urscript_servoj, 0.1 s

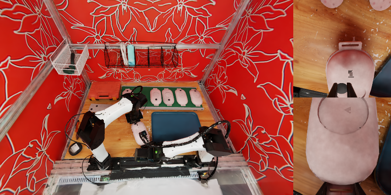R joints 90 99 58 -33 33 63, 92 43 58, 54 24 -80, 39 -92 -1, 37. L joints -39 96 77 -72 0 -58, 231 114 115, -1 0 -100, 32 -95 0, 16. Camera -150 61 856, 63 -4 -78, -3 -100 2
servoj([1.5748, 1.7273, 1.0193, -0.5835, 0.5830, 1.0966]) # right
rq_move(151) # right
servoj([-0.6860, 1.6794, 1.3512, -1.2517, 0.0022, -1.0116]) # left
rq_move(211) # left

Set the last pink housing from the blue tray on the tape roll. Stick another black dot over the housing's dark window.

rq_move(187) # right
servoj([-0.7116, 1.7276, 1.3774, -1.2290, 0.0026, -1.0608]) # left
rq_move(222) # left
